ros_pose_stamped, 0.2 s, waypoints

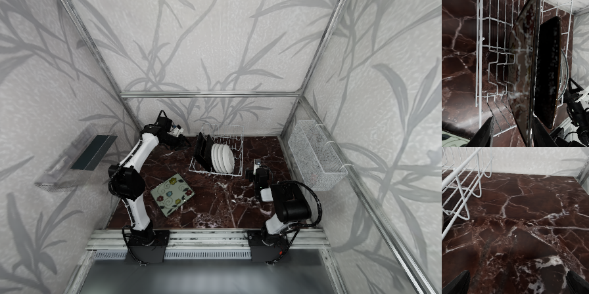R 376 -291 77, 90 -7 -44, -4 -100 8, 94. L 442 132 233, 27 -60 -75, -5 -79 61, 38. Camera -127 -72 905, 64 1 -77, 0 -100 -1
right_pose: {position: {x: 0.3758, y: -0.2906, z: 0.0765}, orientation: {x: 0.848, y: 0.006, z: 0.528, w: 0.044}}
right_gripper: {position: 0.0942}
left_pose: {position: {x: 0.4417, y: 0.1320, z: 0.2332}, orientation: {x: 0.936, y: 0.022, z: 0.138, w: 0.324}}
left_gripper: {position: 0.0380}

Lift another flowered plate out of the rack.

right_pose: {position: {x: 0.3758, y: -0.2906, z: 0.0766}, orientation: {x: 0.848, y: 0.006, z: 0.528, w: 0.044}}
left_pose: {position: {x: 0.4524, y: 0.1101, z: 0.2450}, orientation: {x: 0.912, y: 0.006, z: 0.140, w: 0.385}}
left_gripper: {position: 0.0366}
